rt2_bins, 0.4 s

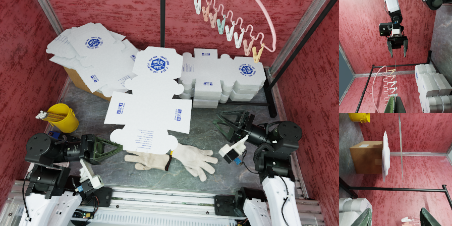R 218 -167 310, 43 90 0, -1 1 100, 54. L 101 131 310, 14 -99 2, 9 -1 -100, 2. Camera -88 -23 853, 50 2 -86, 6 -100 1

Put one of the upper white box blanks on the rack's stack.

0 124 133 130 128 127 134 116 126 119 124 129 130 113 255
